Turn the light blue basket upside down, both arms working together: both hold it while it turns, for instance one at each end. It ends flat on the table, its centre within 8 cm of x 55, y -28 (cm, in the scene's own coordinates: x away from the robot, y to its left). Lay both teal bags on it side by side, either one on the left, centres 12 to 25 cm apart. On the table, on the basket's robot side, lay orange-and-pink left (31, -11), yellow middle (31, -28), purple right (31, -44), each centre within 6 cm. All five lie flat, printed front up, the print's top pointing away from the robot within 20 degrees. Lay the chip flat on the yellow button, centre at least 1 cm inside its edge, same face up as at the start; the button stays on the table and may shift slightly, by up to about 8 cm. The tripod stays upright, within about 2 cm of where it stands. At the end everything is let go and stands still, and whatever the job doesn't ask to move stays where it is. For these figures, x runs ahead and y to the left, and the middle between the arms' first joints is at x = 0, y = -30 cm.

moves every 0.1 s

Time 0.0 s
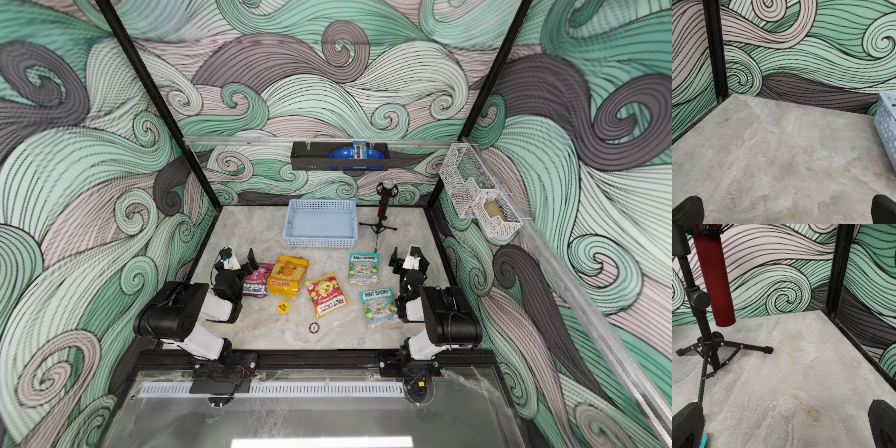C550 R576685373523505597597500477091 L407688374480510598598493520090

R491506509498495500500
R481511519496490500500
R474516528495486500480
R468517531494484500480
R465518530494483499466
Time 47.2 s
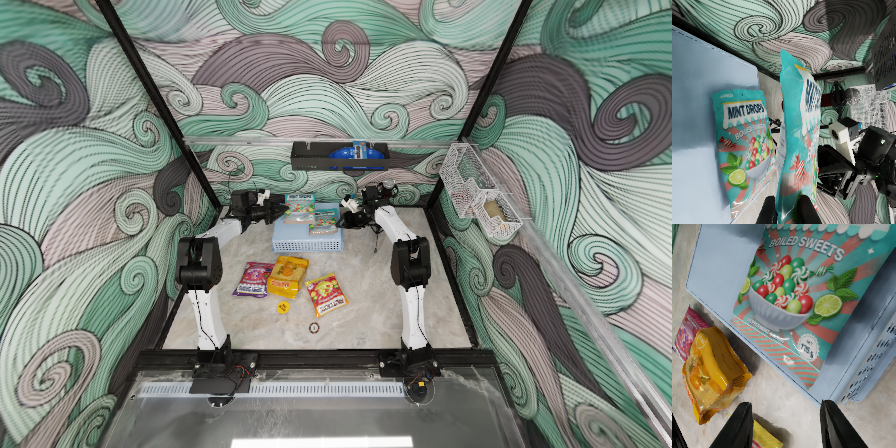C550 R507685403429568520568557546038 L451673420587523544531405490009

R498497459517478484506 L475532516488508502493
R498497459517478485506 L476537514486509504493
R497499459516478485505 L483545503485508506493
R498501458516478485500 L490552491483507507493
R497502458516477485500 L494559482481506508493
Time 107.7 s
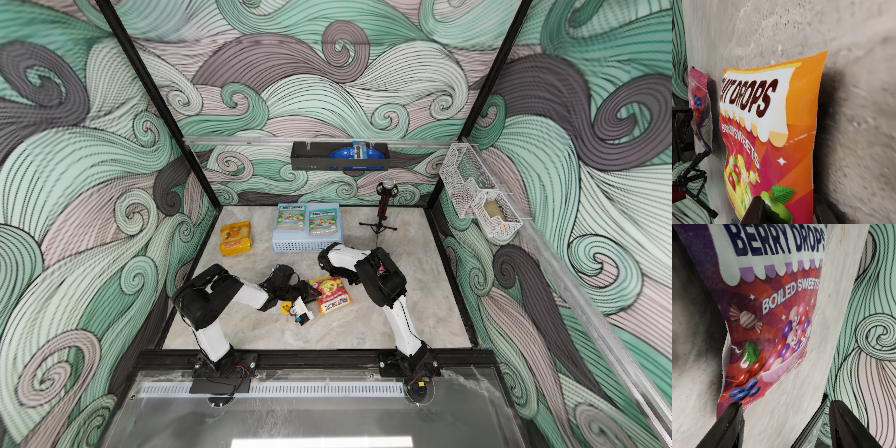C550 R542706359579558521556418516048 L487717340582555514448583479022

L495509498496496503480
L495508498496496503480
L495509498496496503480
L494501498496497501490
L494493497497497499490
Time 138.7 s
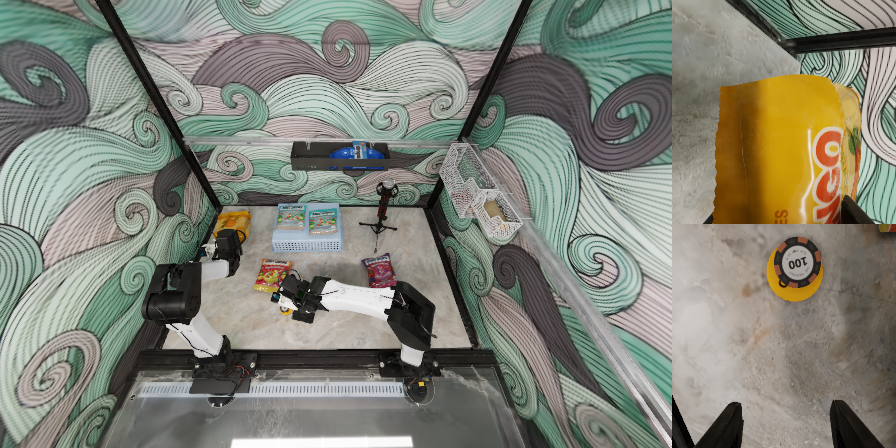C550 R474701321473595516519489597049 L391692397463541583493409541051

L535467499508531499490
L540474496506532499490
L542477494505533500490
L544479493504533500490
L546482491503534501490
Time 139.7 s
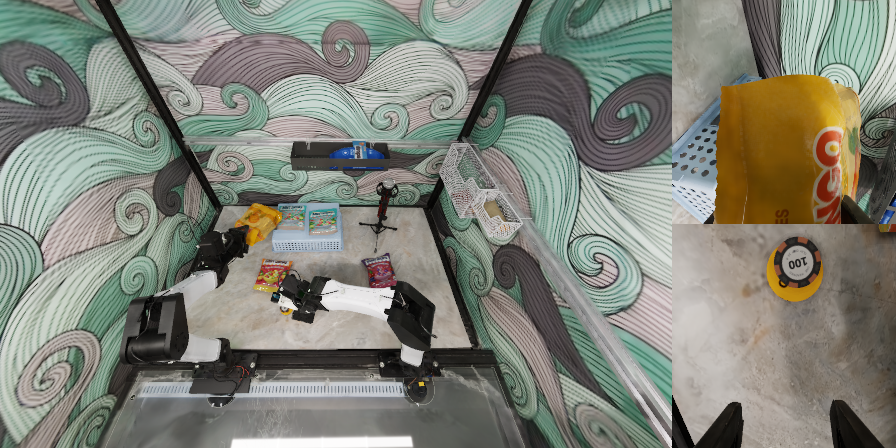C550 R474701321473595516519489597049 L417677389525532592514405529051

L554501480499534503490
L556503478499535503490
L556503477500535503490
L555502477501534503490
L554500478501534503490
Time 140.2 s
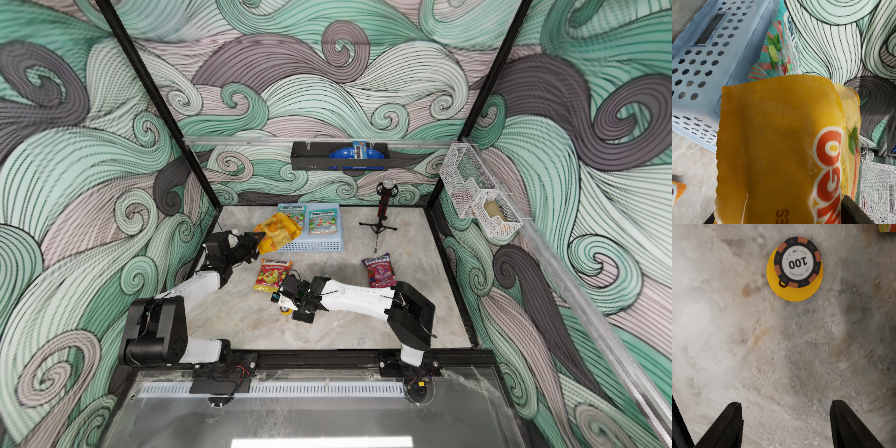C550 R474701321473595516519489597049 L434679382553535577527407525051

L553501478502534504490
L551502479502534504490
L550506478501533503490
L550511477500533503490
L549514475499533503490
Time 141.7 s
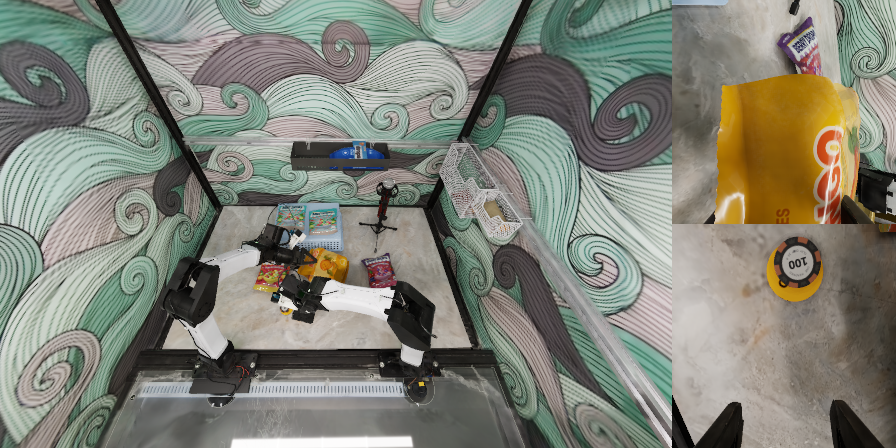C550 R474701321473595516519489597049 L481691363586551504550416478051

L531518467495533501490
L525519466493533501490
L521519466491532501490
R510499502504494503500 L510523471490524500490
R520498503509488505500 L501525475489516499490
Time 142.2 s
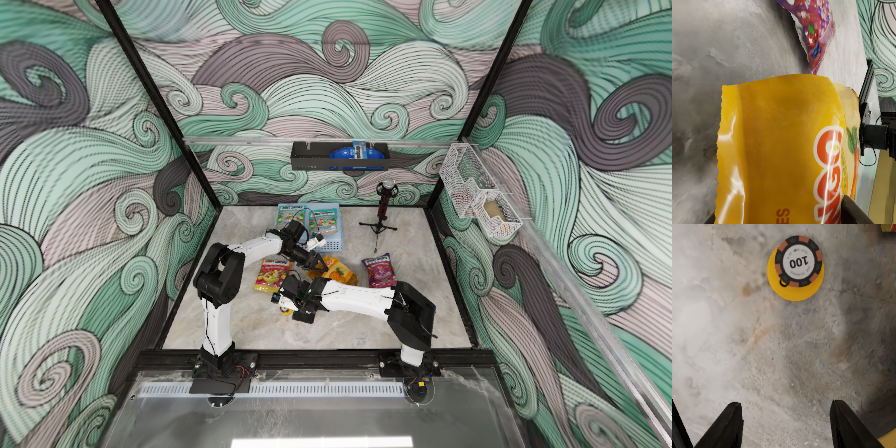C550 R475702321473595516517488598049 L492700358578559476546422457051

R529495505513484507506 L495529479489509499490
R527486509517481511506 L496531485490506498490
R522483514520481513510 L495529488490504498515
R521486514521480513507 L494528490490503498515
R521488514521480511510 L494522490490503498531
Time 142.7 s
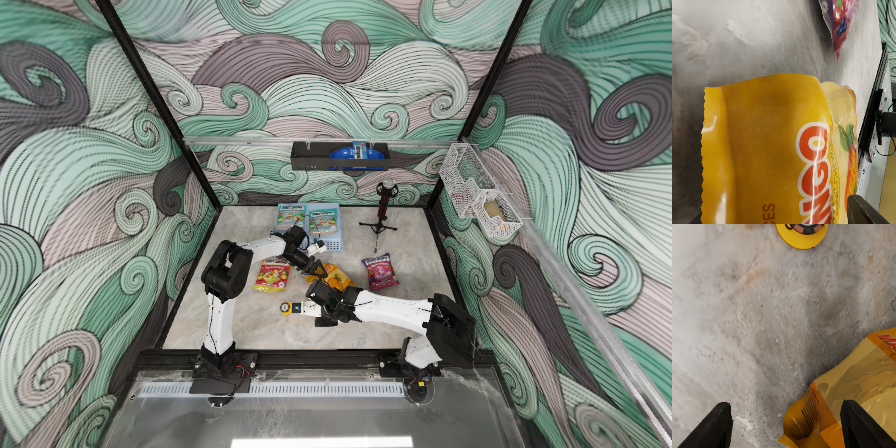C550 R490702321461589525498472596062 L491708358575560472545423455068

R521488515521480511507 L495518490490503497519
R520487515522479511510 L494515491490503497510
R519488514522479511507 L492512494490502497500
R517490512522479510507 L482509504490502497500
R515491512522479509500 L474506512489502497500
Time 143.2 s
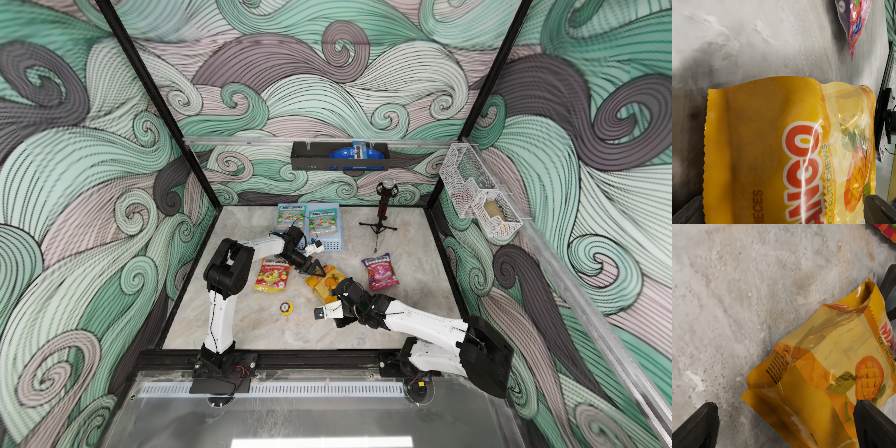C550 R502701326447578534482450585076 L487711362575560473545423454082

R508491509518483508500 L478505508489502497500
R508491509518482508500 L483503497487503498500
R511492510520481508500 L489500486486504498500
R517495512522481509500 L494488484486504498500
R516496510522480508500 L495480485487503497500
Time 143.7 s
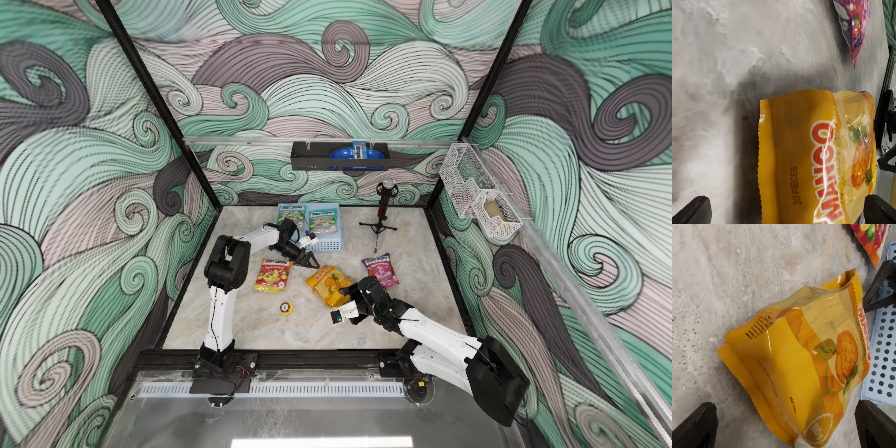C550 R511702330437567539473434570077 L481708368575560473544424453082

R507493506518482507500 L495482485487502497500
R504492505519482507500 L496488485487501497500
R505492505519482508500 L498492485488501497500
R508496505518484507500 L500493486489501497500
R503494502514487506500 L500493487490501496500
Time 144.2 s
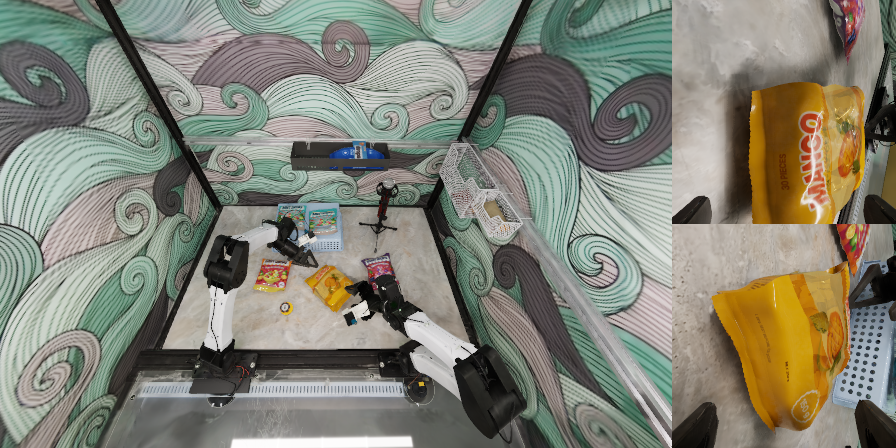C550 R516703334428557540468422554077 L480706367575560471545423455082

R500494500513487505500 L501493488490501496500
R501495500512489505500 L501494488490501496500
R504498501510491505500 L500495489491501497500
R504499500510491504500 L499499490491500498500
R504498500510491504500 L499502492493500499500
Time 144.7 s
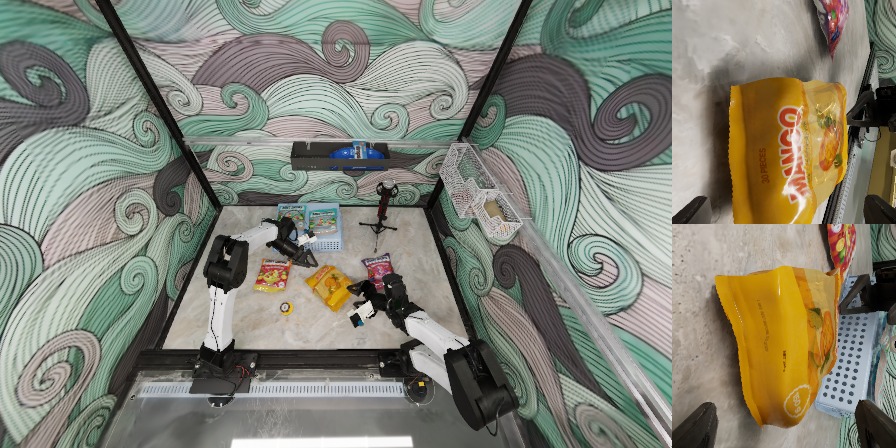C550 R518703335423551539466416543077 L481702365576556468541419458082

R505498500510491504500 L499505495495500500500
R503498499508493504500 L499506497497500501500
R501498498507494503500 L499506499
R498497496505495503500 L500503500
R499498497504497502500
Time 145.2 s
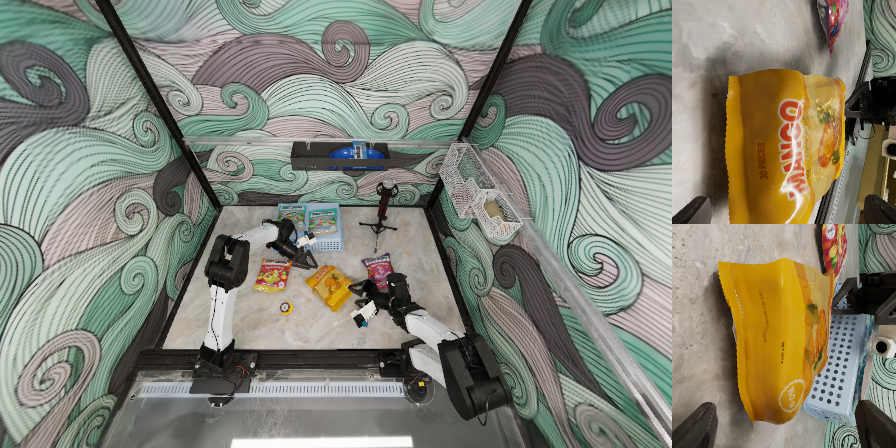C550 R519703336420547537466413536077 L480703364576555466541418461082

R500499497502498502500
R500500497
R500500497
R500499498
hold
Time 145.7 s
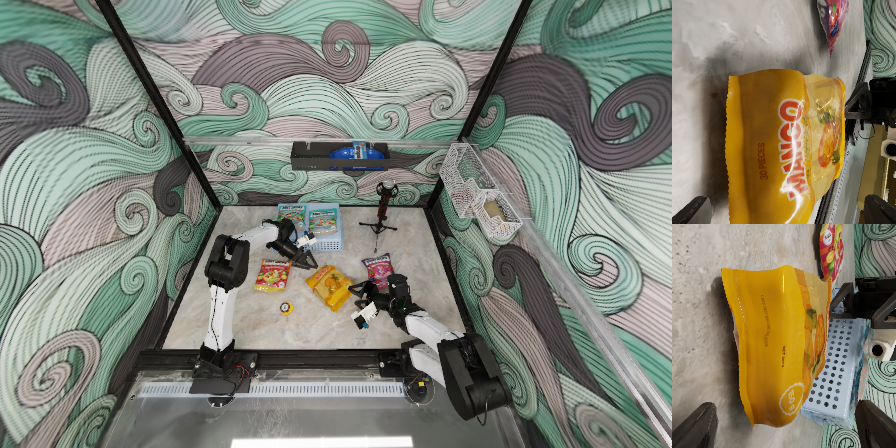C550 R519703335419545537466412534077 L481703364576555466541418461082

hold
hold
hold
hold
hold
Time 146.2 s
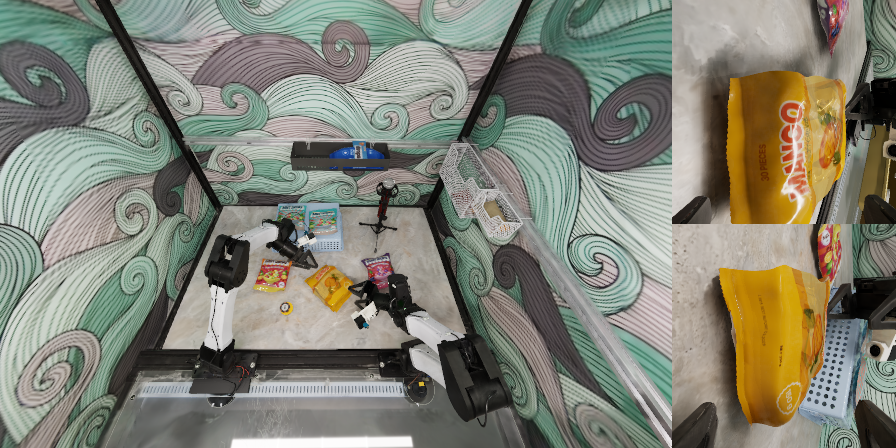C550 R519702335418545537467412533077 L481704365577555466541418461082

hold
hold
R495501497500499500500
R489501494500498500500
R489511497
R491521502
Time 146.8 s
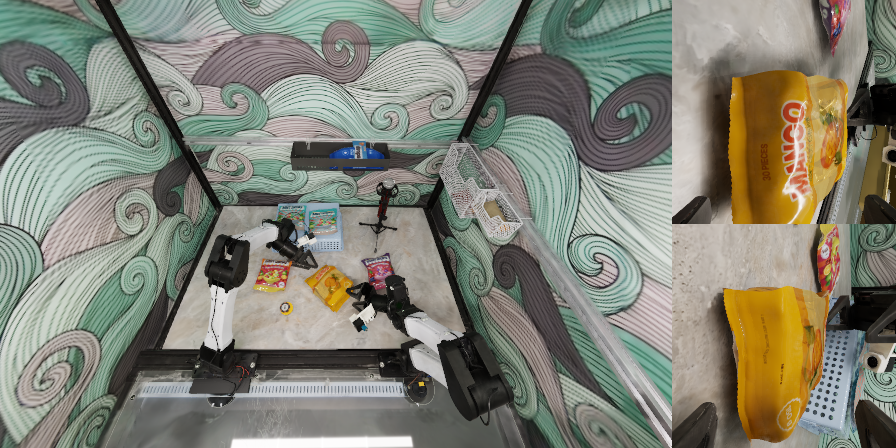C550 R516704333417544534466412532077 L480704365576555466542418461082

R495524507
R495519509
R494505513506502501500
R493501514507502501500
R492503513505502501500
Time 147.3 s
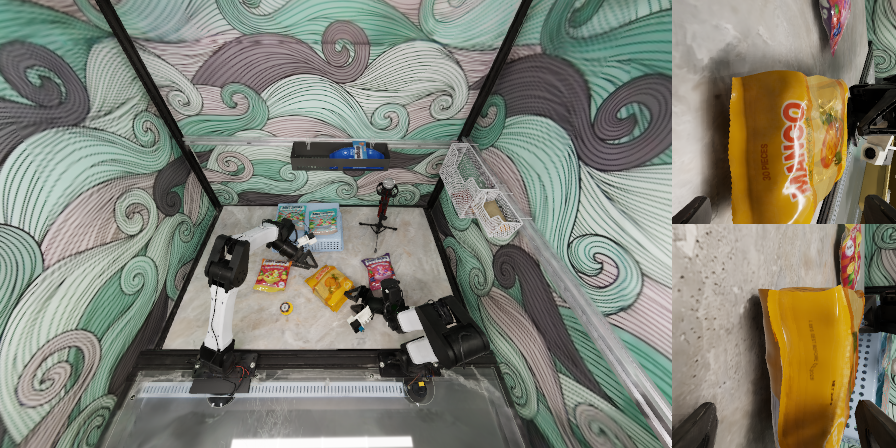C550 R515712334417546533465413534077 L480704365576555466542418461082

R491506512503502500500
R486506517
R480506522499503498500
R482510522498503498484
R487514519497504498484
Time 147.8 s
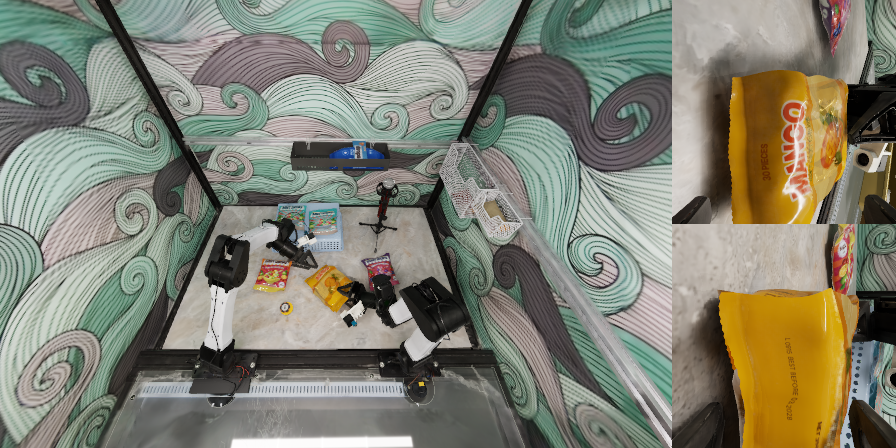C550 R508713340416543533466411530066 L480704365576555466542418461082

R494512512498505498460
R496507508498504498460
R499506506498504498460
R500506505498503498460
R499506504498503498460
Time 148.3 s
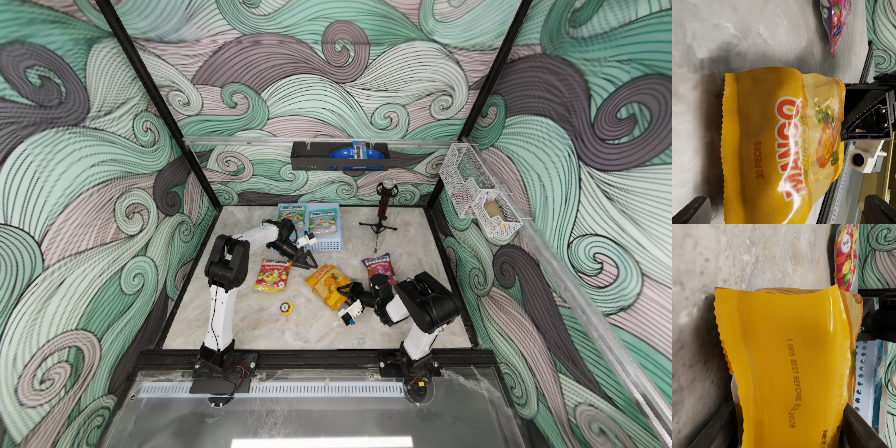C550 R507714342416543534467411530052 L480704365576555466542418461082

R500499504498503498490
R500491503498503498490
R502470502498502498490
R503451501
R500456502
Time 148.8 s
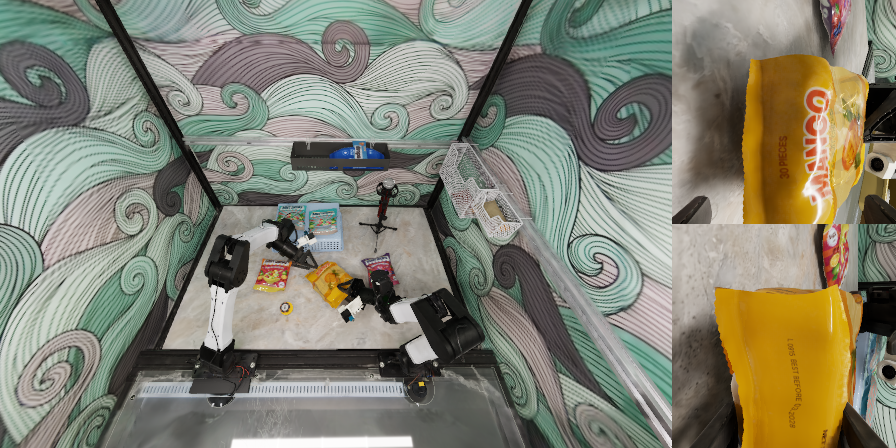C550 R508704343418544537466411531052 L480704365576555466542418461082

R499475501
R501500497496499499490
hold
R498493503
R497490504504499503490
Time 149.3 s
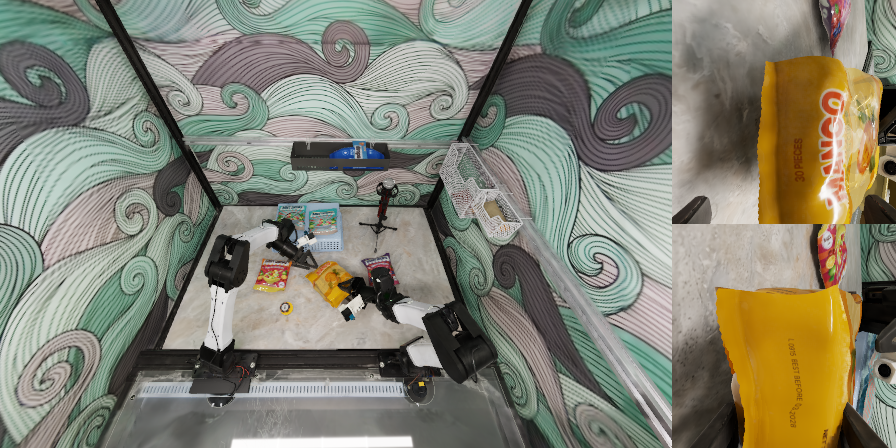C550 R508704341419548534464414536052 L480704365576555466542418461082

R496490504504499503490
R496490504504499503490
R497490504504499502490
R497492503503499502490
R497493502
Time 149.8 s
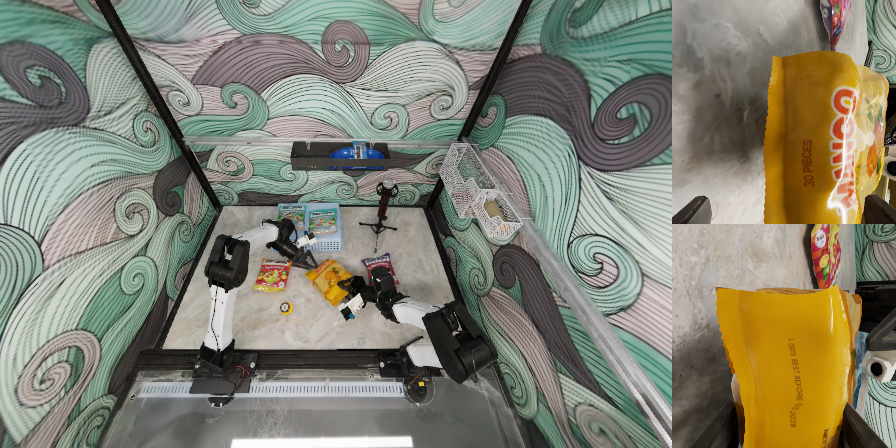C550 R508702342419546535465413534052 L480704365576555466542418461082

R498495501
R499497500
hold
hold
hold
L495486505500494501500
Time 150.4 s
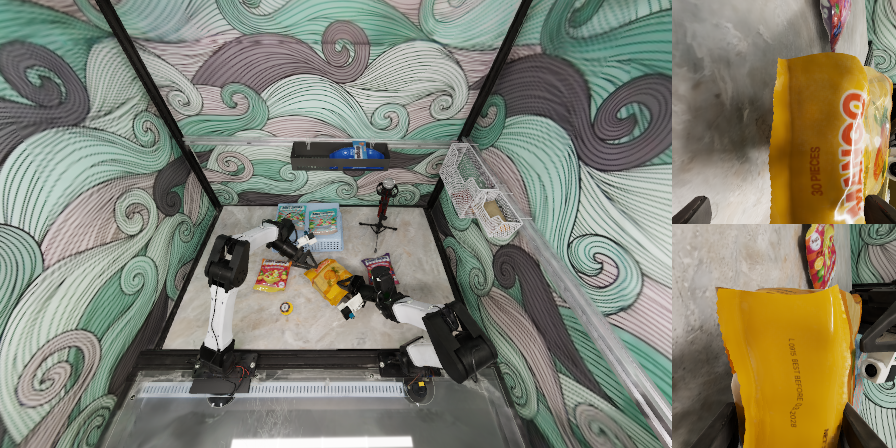C550 R507701342418545535466412533052 L480704365576555466542418461082

L490473510500487502500
R493497502500508500490 L484461514500481503500
R487496504500515500490 L480450519503476502500
R480497507500523500490 L477452520503473502500
R482501512500529499490 L474459518502472503500
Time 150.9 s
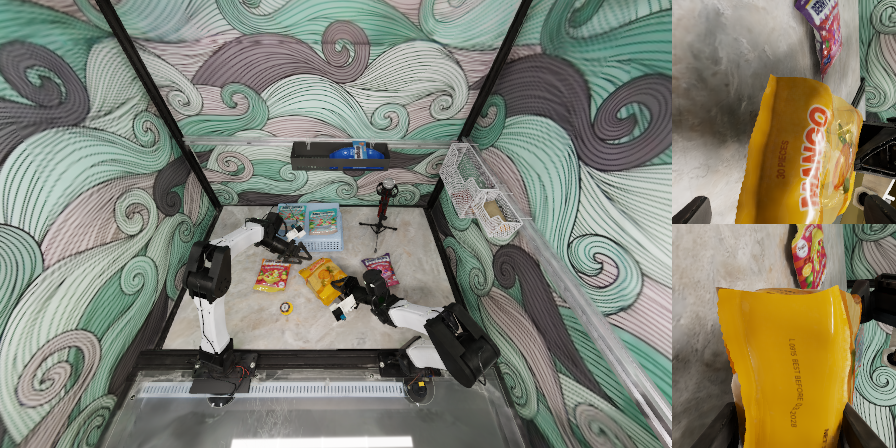C550 R500699341420544541469411534052 L473692366580558484553419475082

R485504517499534499490 L472468516501471503500
R488506522499537499490 L470473516501470503500
R487502525500538499490 L467476514502470502500
R487496528502539501490 L465477514503470502500
R488494527503539501490 L463479512504470502505
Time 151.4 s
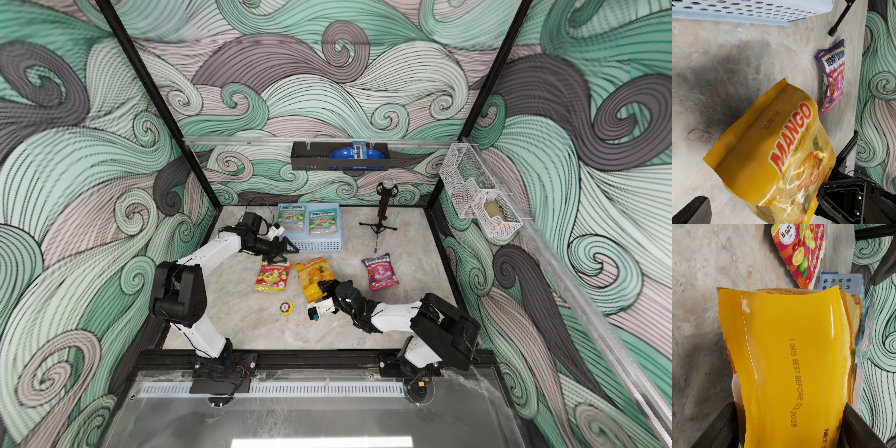C550 R489700341434547559477413544052 L461685367578562508562422496082

R491498525503539500490 L462481511504470502505
R495504521502539498490 L461484509504470501500
R499509519501538497490 L459485509504470501500
R509516513501530496490 L457486507504470501500
R518522508502522496490 L456486506505470502500
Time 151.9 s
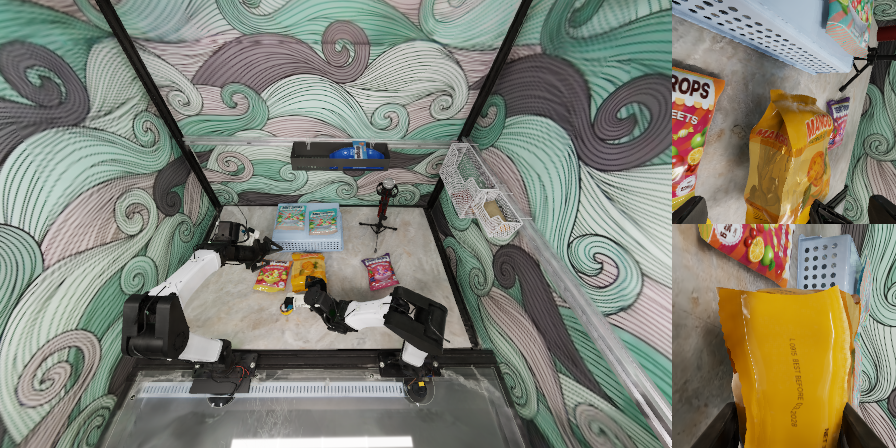C550 R478699347457546578497413549052 L444682365567565537561424522087

R523529502502516495490 L456486505505470502500
R520532499503512495490 L455487504505470502500
R517530496503509496514 L454487503504470502500
R516525497504508497512 L453488502504470502500
R514516499504508498524 L453488501504470503500
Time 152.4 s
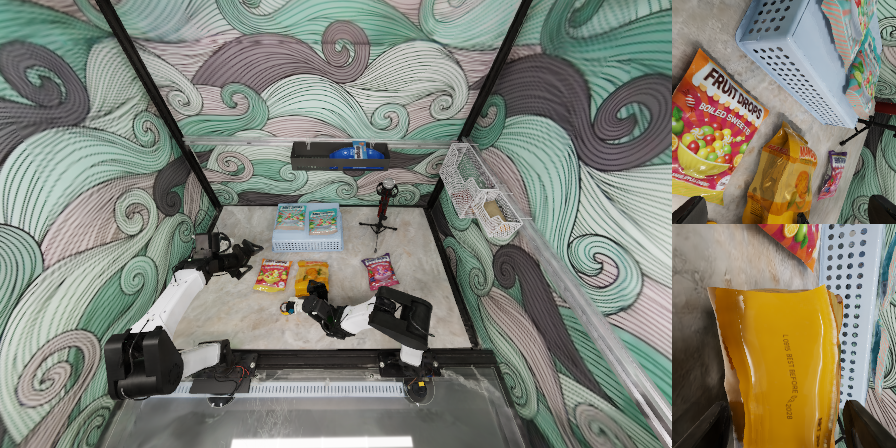C550 R480707345462546580499413550066 L428680362548567557552426543087

R515515499503507497514 L452488500504470503500
R516515495502507496508 L452487500503470503500
R517516490502506494500 L451487499503469503500
R518516479502506494500 L451489497502469502500
R519516470502506493500 L451490495501469502500
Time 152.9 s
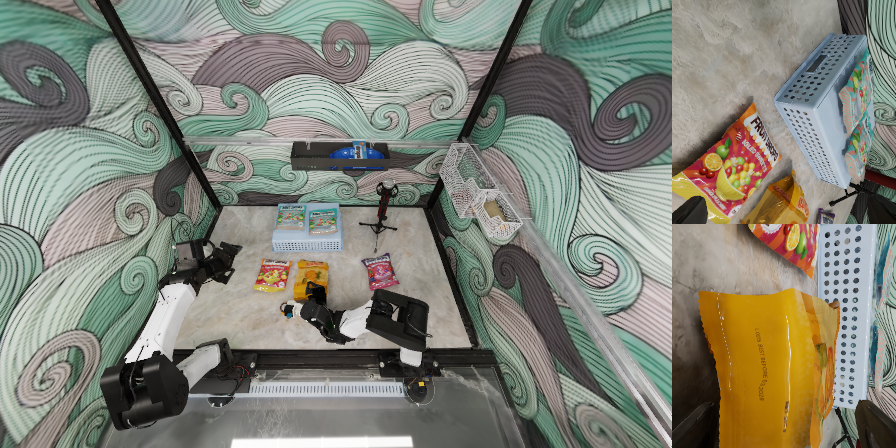C550 R478707342461544581501413549077 L412678360525567570537427557087

R521515478502507493500 L465492497501478502500
R523510487501508493500 L468492498501480502500
R526506495502508493500 L470491498501481502500
R526504496502508492500 L468489497502480502500
R524506497502507492500 L475488499503485502500
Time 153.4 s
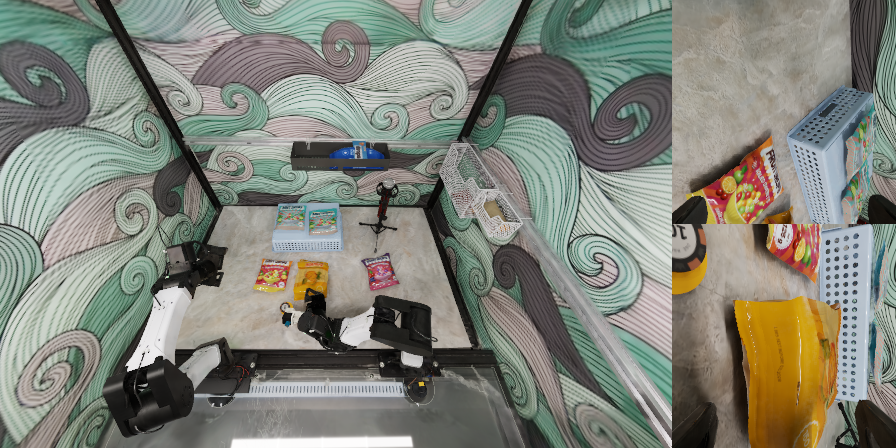C550 R478706335461544581504413549077 L400678357505570571521430568087

R523505497502506491500 L478487500504487502500
R522503499502506491500 L480487501504488502500
R521499499502505491500 L480486501504488503500
R520499499502505491500 L481485501504489503500
R519500499502505491500 L482485502504490503500
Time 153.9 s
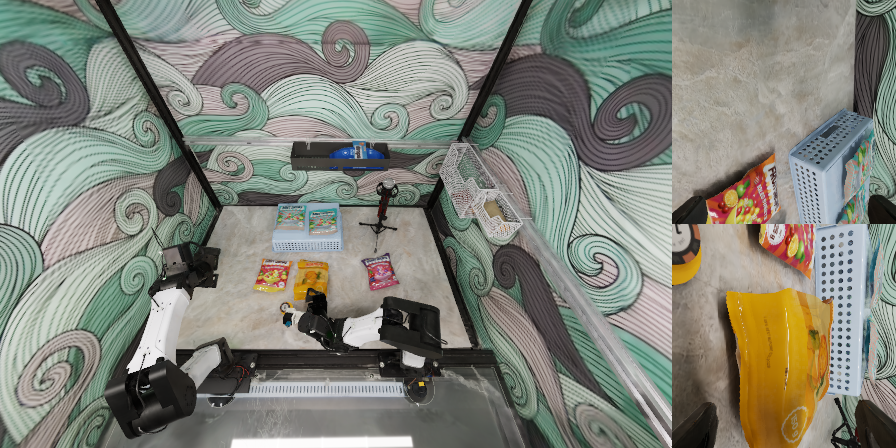C550 R479703334462544581503413549077 L395678356497571570513431571087

R517500499502505492500 L482484502504490503500
R516500500502505492500 L483483503505491503500
R516499500502505492500 L483482503505491503500
R516502501503505493500 L486481504505493503500
R516505501503505493500 L489481505506495503500
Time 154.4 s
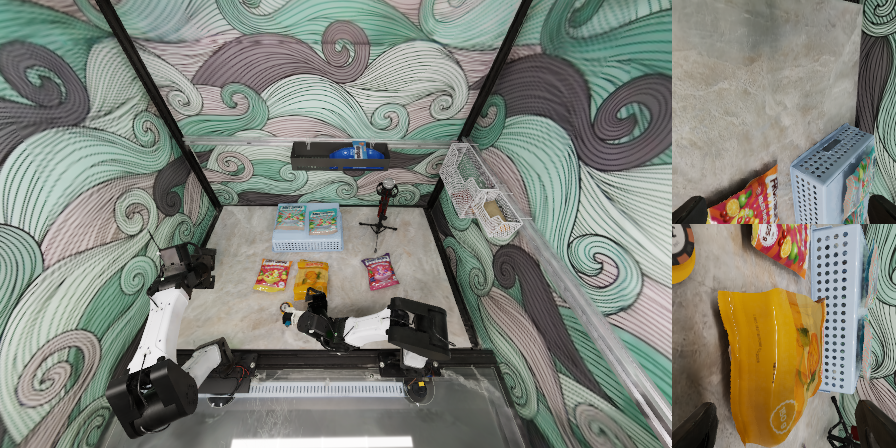C550 R480701333462545581502413549077 L392679355492572569508432573087

R516507501503505492500 L491481506506496504500
R516507501503505492500 L492482506506496504500
R516507501503505492500 L492482506506497503500
R515507501503505493500 L492482506506497503500
R514506502502505494500 L494483506506498503500
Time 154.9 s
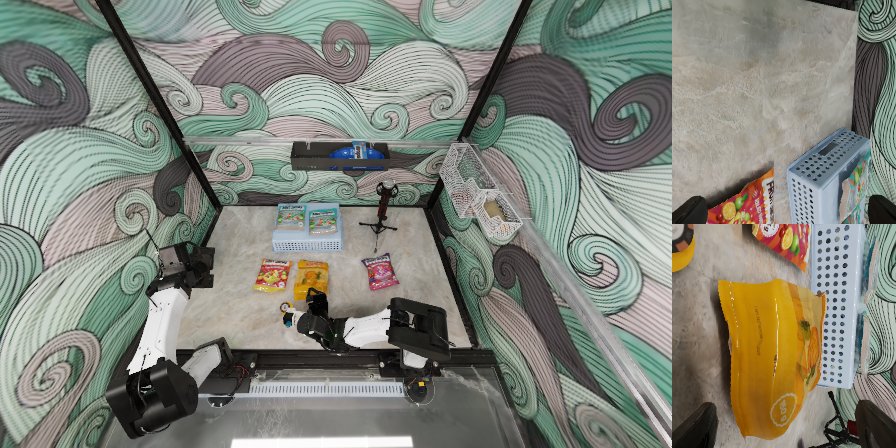C550 R481701333465545582501412548077 L391677355490571570508431572087

R511506502501504495500 L495487505505498503500
R508505501501502496500 L497492504503499502500
R505504500 L498496503
R502503500 L499498502
R501504499
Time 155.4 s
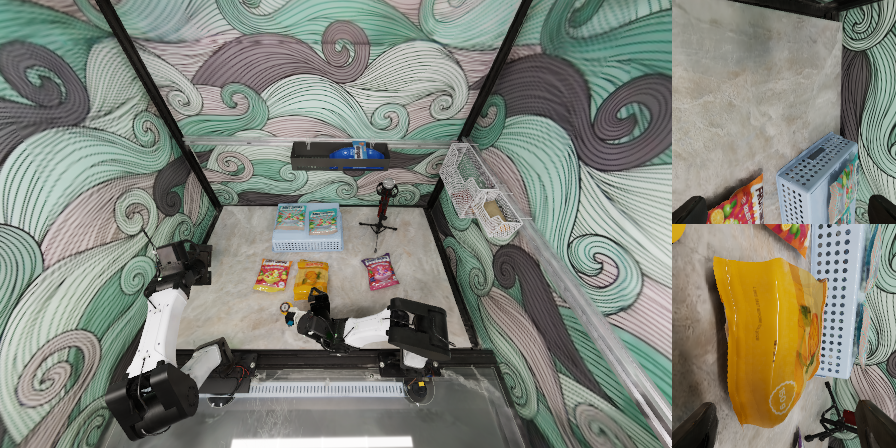C550 R483702334469545584500412547077 L390674356487568572508428569087

R501503499
R500503499 L501502500
R500503499 L501502500
L501502500
L500502500
L500502500
hold
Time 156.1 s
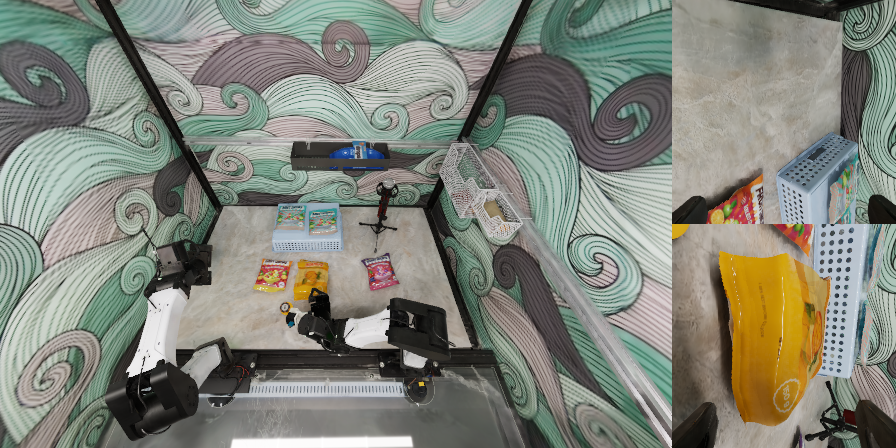C550 R484702333469545584499412547077 L390674356487568572508428569087

hold
hold
hold
R513500501498501499500
R527500503496501498500
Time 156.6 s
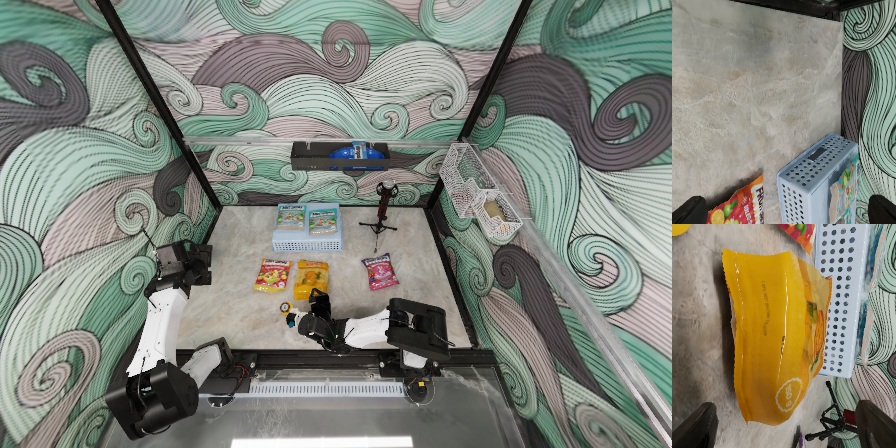C550 R485703333470546583497412547077 L390674356487568572508428569087

R538498505495502497495
R541494508495502498495
R540495509495501498489
R541500508494500496491
R540503507493500495488
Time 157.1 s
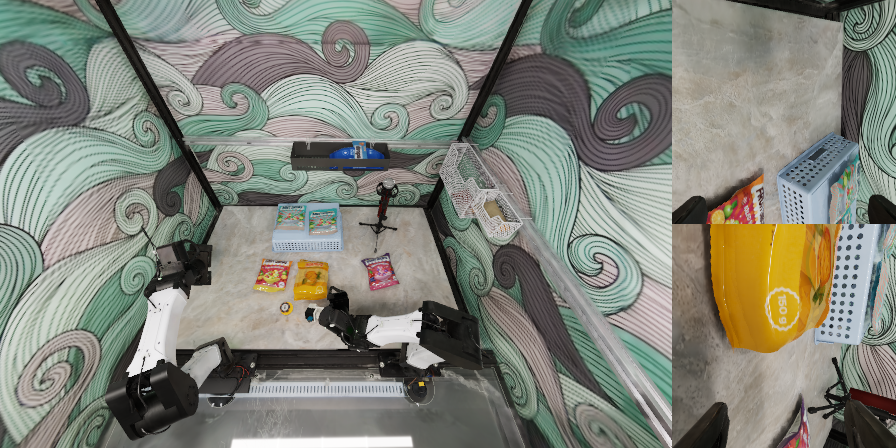C550 R502702336474551582497414552063 L390674356487568572508428569087

R539503507493500495492
R539504506494499495489
R540506505494499495492
R539506505494498495489
R538506505494498495492
